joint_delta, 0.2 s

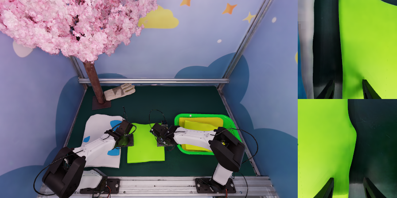R joints 54 100 61 -37 15 51, 238 -49 27, 33 1 -94, 3 -100 0, 51. L joints -30 77 36 -28 -1 -34, 235 173 32, 33 -16 -93, 2 -98 18, 46. Camera -120 54 879, 64 -1 -77, 0 -100 1

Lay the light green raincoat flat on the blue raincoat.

R498511480551498493501 L497515470553497496501
